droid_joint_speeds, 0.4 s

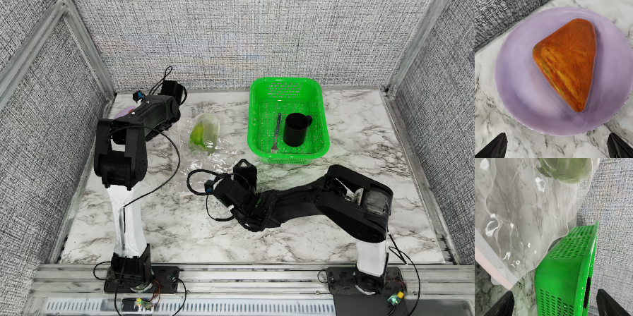R joints 65 110 54 14 53 -51, 303 25 86, 92 5 -39, 40 -3 92, 68. L joints -7 125 95 -41 -39 -49, 494 352 82, 34 59 -73, 79 -60 -12, 84. Camera -174 17 863, 56 3 -83, 1 -100 -3

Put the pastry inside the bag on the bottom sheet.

[0.00, 0.04, 0.00, 0.05, 0.01, -0.01, 0.24, 0.00, 0.25, 0.33, -0.25, -0.09, -0.24, 0.03]
